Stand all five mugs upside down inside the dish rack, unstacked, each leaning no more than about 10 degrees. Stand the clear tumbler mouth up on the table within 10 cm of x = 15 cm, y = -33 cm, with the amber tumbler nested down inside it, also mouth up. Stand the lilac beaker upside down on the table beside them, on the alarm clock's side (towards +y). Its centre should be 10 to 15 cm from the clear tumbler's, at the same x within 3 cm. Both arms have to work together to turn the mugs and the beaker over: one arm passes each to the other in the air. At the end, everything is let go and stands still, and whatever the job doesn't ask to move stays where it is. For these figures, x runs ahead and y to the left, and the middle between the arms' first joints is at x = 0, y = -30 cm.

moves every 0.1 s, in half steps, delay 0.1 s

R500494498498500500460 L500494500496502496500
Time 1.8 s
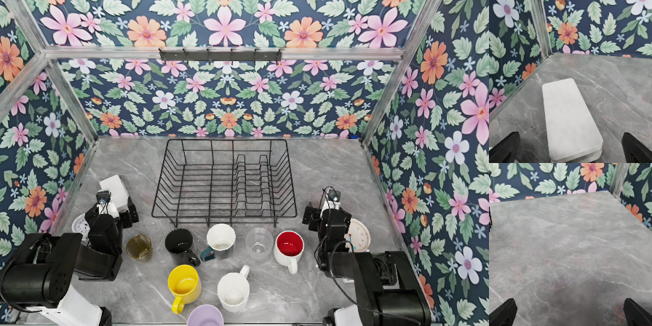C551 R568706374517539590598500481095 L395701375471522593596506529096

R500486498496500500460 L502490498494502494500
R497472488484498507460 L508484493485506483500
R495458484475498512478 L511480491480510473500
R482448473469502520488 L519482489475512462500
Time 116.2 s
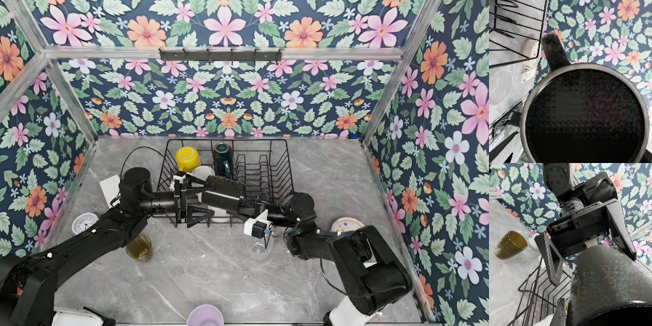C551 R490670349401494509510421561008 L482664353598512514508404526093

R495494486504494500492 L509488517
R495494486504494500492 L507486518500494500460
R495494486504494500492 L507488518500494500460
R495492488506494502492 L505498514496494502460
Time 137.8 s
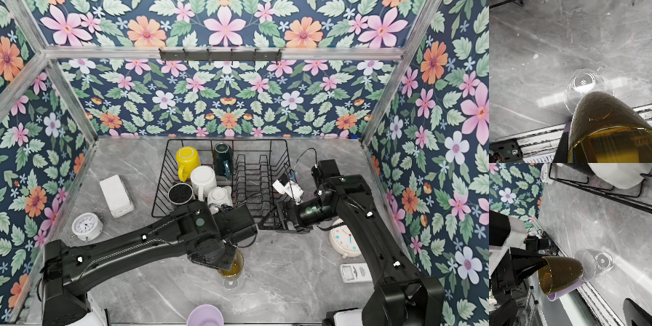C551 R518667336415552496549582528094 L483682319504599515597500475005

R524432526485528545500 L497484512508498499496
R522438525487524541500 L497484512508498499496
R518444523490520537500 L497486510506498500496
R509456513494512528500 L494490506
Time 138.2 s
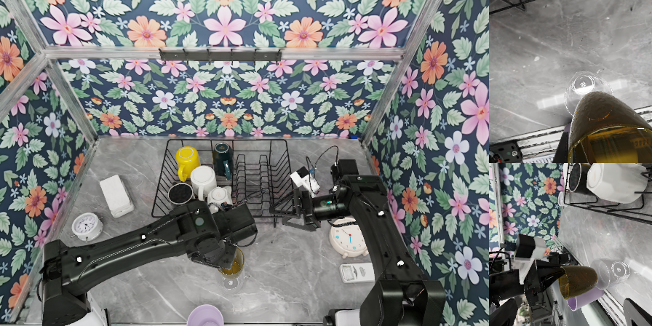C551 R522661341408539506539591514094 L484680320505598517597499476005

R509460511496510526500 L494494502
R509464511497510522500 L494498500
R513466515499512522500 L496498498
R511470515499510520500
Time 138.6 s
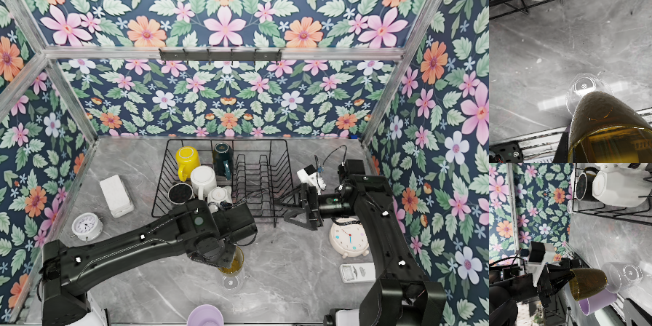C551 R524658343406533510534594507094 L483680321504598518597500476005

R509470511501508518500
R511468509503508518500
R513470509503510518500
R510472505505508516500
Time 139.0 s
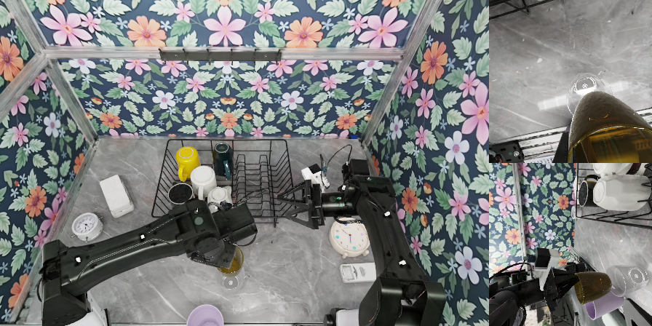C551 R526658345405529514530595502094 L483680321504598518597501476005

R506472502507504514500
R502470498511502511500
R502470496511500511500
R502472496511500509500
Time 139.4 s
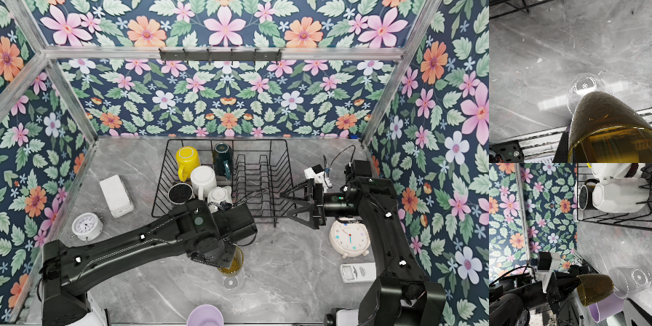C551 R526658345405528515529596500094 L483680321504598518597501476005

R502472496511500509500
R500476496511500507500
R500482496508498505500
R500490500506498504500
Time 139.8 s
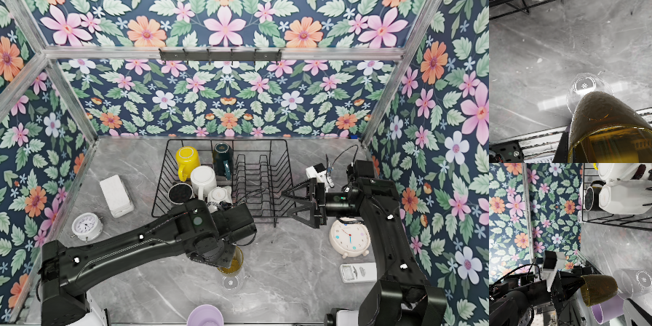C551 R526654345404524516525597504094 L483680320504598518597500476005

hold
hold
hold
R500502504
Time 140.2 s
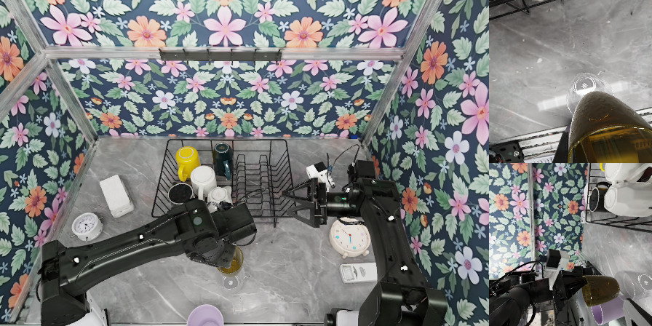C551 R526654345404523516524597506094 L483680320504598518597500476005

hold
hold
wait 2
L514510503504500494496
L528520506505498486496
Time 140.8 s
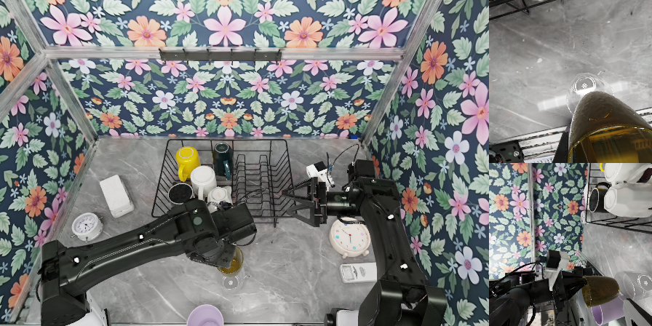C551 R526654345404523516524597506094 L483680321505598518597500476005

L526544504505500488496
L522564499503500492496
L516574497
L512574499502502496496
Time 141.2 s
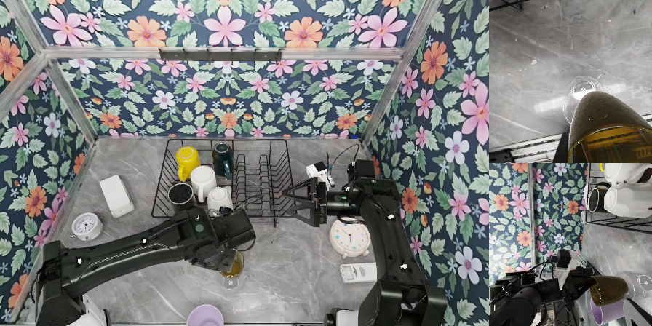C551 R526654345404523516524597506094 L483689320505598519597499477005

L510562501502502496496
L510552501502502496496
L508540501502502498496
L504534498
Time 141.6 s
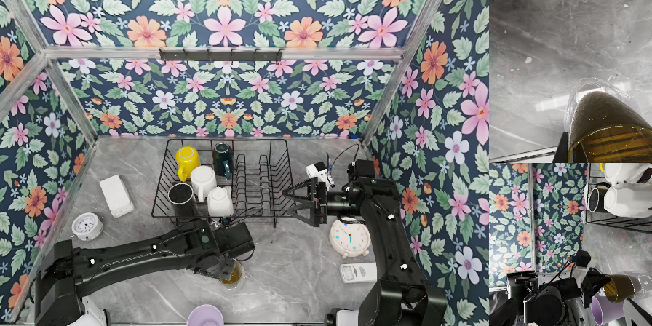C551 R526654345404523516524597506094 L482699319504598518597500477005

L504522500
L504516500500502500496
L506508500500502500516
L504506500500502500516
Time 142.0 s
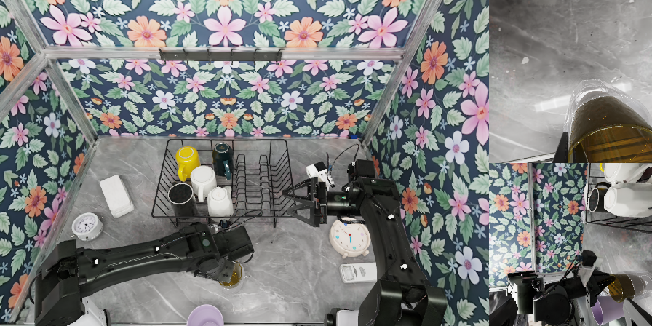C551 R526654345404523516524597506094 L482701319504598518597500477007

L504506500500502500513
L504506498
L502506498
L502506498
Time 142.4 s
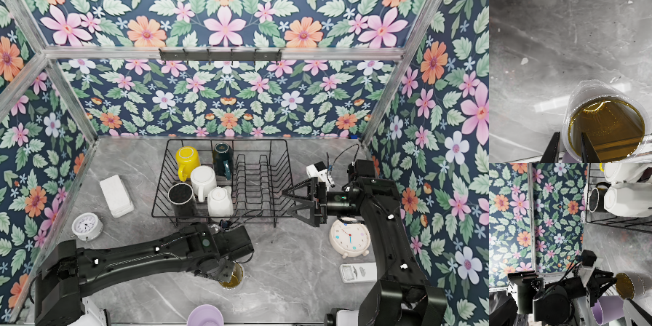C551 R526654345404523516524597505094 L483701319505598518597499477020

L489500493498502506500
L477492488495502512500
L471466484493500515500
L471440484491500515500
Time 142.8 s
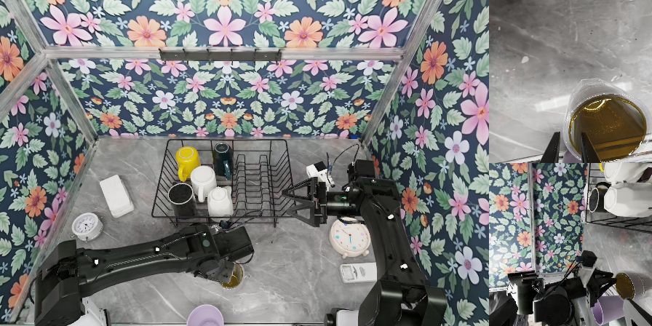C551 R526654345404523516524597505094 L481700318502599517597502476020

L489418481492498507500
L496414474490494503500
L500434446486492503500
L505456423482490503500
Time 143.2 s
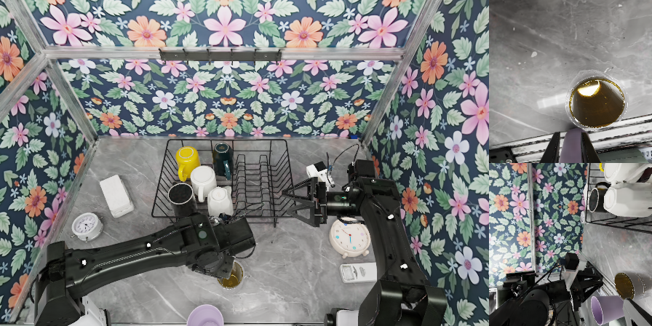C551 R526654345404523516524597505094 L483687316504599516597500477020

L499480430484490507500
L497492428485490509500
L497498424485490511500
L500500418485492511500
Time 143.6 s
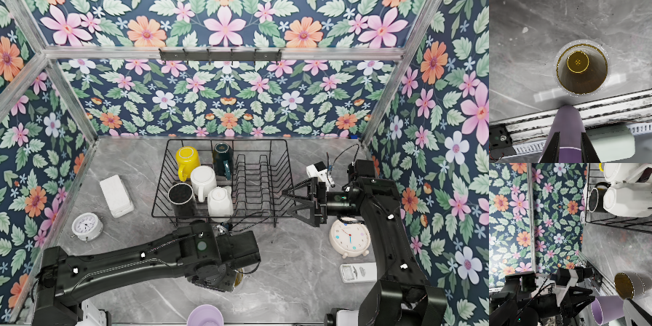C551 R526654345404523516524597505094 L484684305503599510598499479020

L510502413485496509514
L513506423486496507514
L515506433488496507507
L511506449490496507500
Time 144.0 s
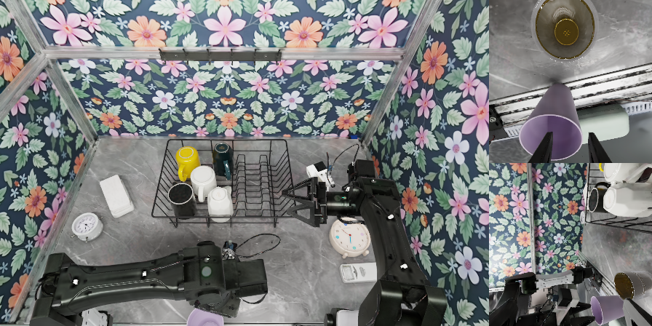C551 R526654345404523516524597505094 L487683292503600505597499476034

L509512459493496509500
L504518468493496509500
L502520472493498509500
L502520476493498509500
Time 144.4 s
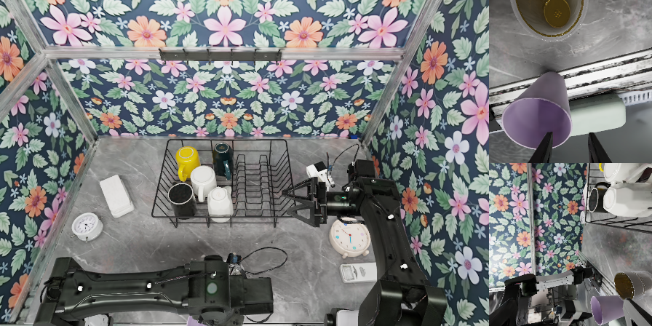C551 R526654345404523516524597505094 L489684286502600503597499476034

L499520482495498508500
L497524486495498510500
L495526486495498512500
L491532487495498514500
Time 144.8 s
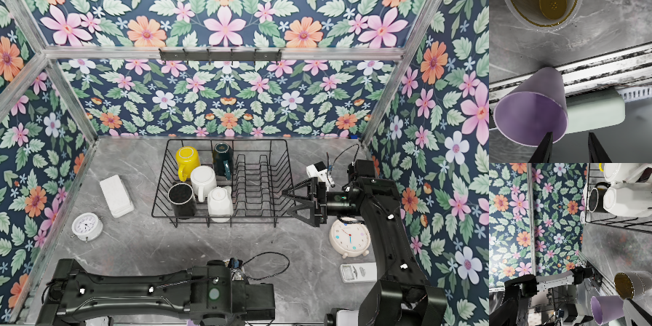C551 R526654345404523516524597505094 L489685284502600502597499476034

L489532487495500514500
L489526491497500512500
L491520493497498510500
L492516495497498510500
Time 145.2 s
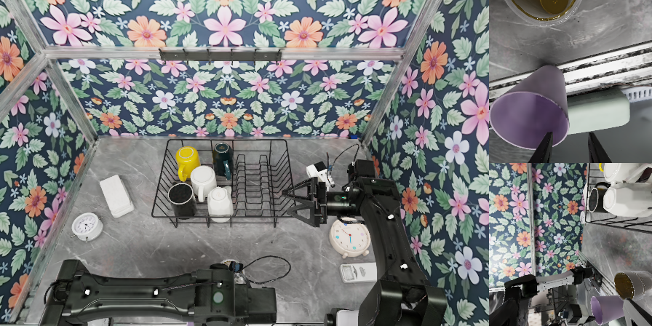C551 R526654345404523516524597505094 L489687283499600501597501476034

L492516495497498510500
L492516495497498510500
L492516495497498510500
L494514496499498508500
L494508496
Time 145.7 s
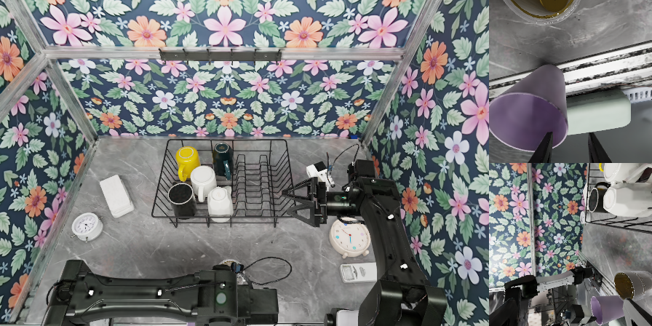C551 R526654345404523516524597505094 L489689283497600500597503476034

L494504498
L494500498
L494500500
L496500500
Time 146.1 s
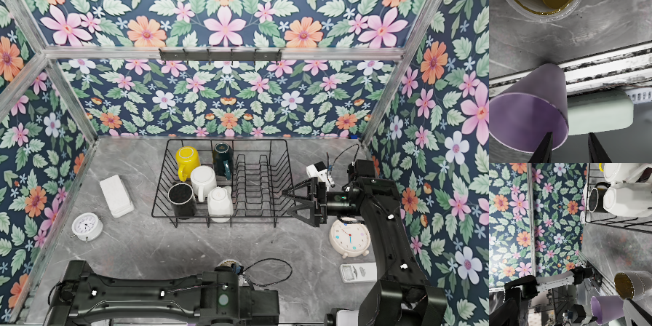C551 R526654345404523516524597505094 L489689283496600500597504477034

hold
hold
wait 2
L508506497500500494500
L516512495499500490500
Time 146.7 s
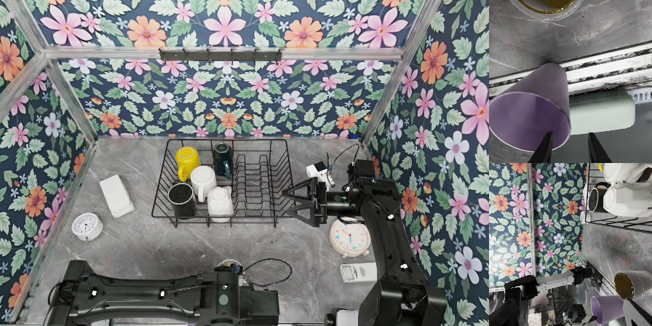C551 R526654345404523516524597505094 L488689283495600500597505477034

L516528495499500490500
L516530495499500490500
L512526497499500490500
L512518499499500490500
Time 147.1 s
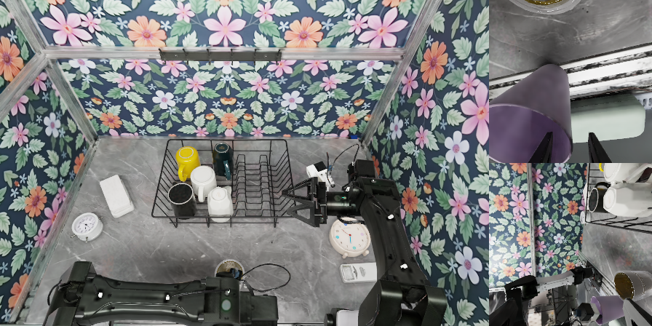C551 R526654345404523516524597505094 L487696282493600500597506476034

L514514499501500490500
L512508499501500490500
L510508499499500490500
L510500501499500490500
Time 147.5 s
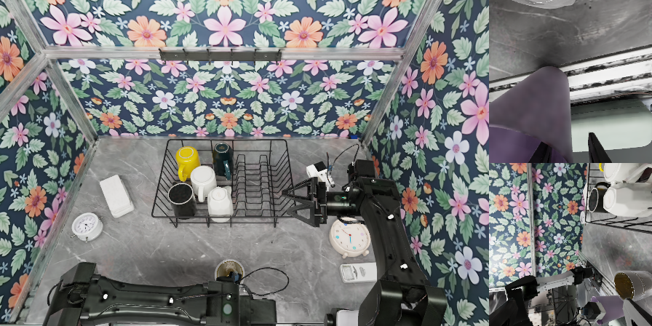C551 R526654345404523516524597505094 L487700281493600500597507476034

L510498501499500492500
L508498501499500492500
L504500502500500494500
L504500502
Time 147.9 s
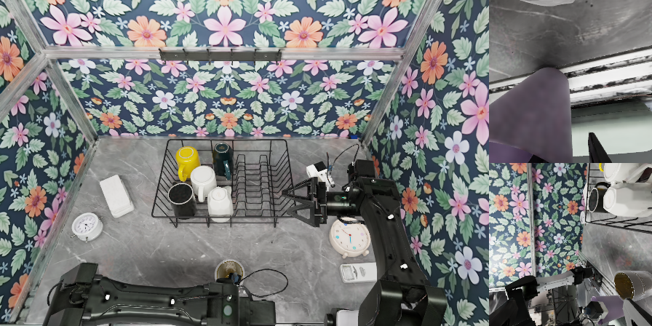C551 R526654345404523516524597505094 L486702281492600500597507476034

L508494501500500494500
L510492503501500492467
L510492501501500492467
L510492501499500492488
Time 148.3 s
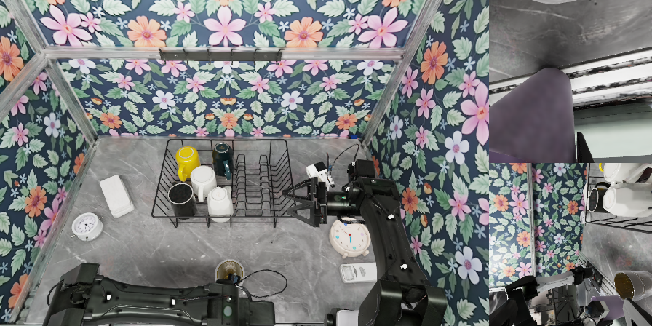C551 R526654345404523516524597505094 L486702281492600500597507476005

L508490503502500494500
L506490504502500494500
L506490502
L504490502
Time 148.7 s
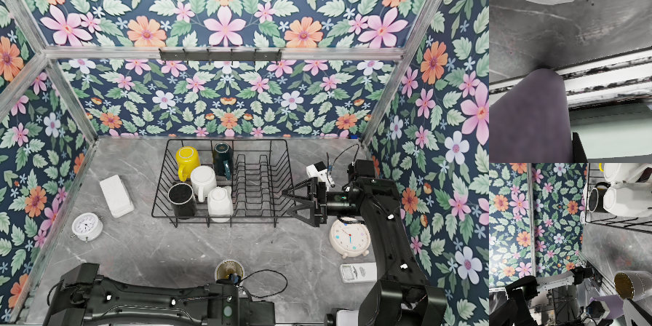C551 R526654345404523516524597505094 L487702281494600500597506476005

L502492502
L502492502
L502496502
hold
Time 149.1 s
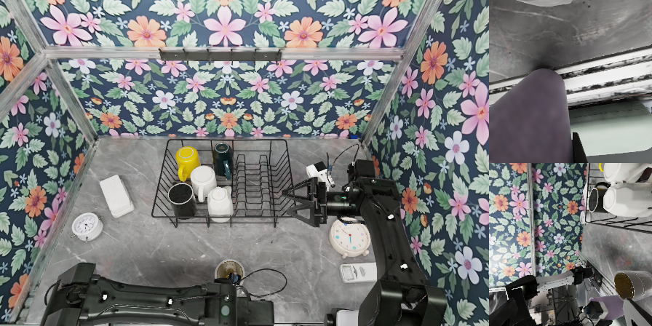C551 R526654345404523516524597505094 L487701281495600500597504476005

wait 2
R498494524504506498500 L488488503500500506496
R495490548510512497500 L478478501501500510496
R471486550510512497500 L484450503500498504496
R446482538510510499500 L496426504504498496496
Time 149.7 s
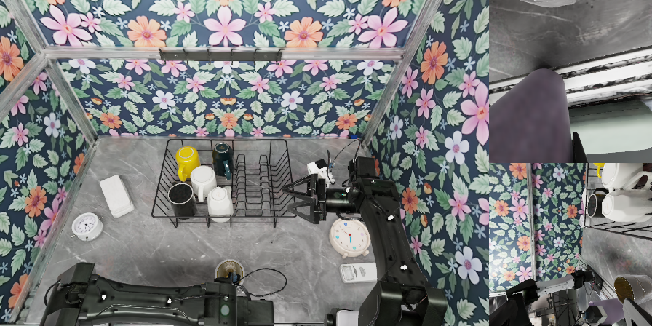C551 R526654349405524520525597505094 L486699281493600500597506476005

R454480527508506501500 L498436504504498494496
R455484519506506502500 L500430504505498484496
R451492513504504502500 L500430504507498480496
R448500500502500500500 L504432502506498478496
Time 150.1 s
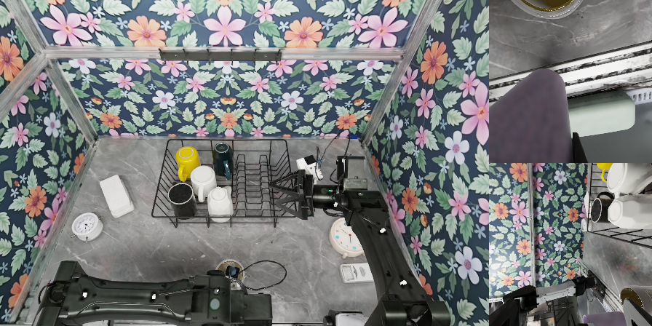C551 R517654350405524520525597504094 L487688282502600502597498477005

R454496495502498500500 L512420503508500467496
R462494497504498500500 L512416503510500463496
R472496498 L510432503508500469496
R482498499506500500500 L517428507508502463496
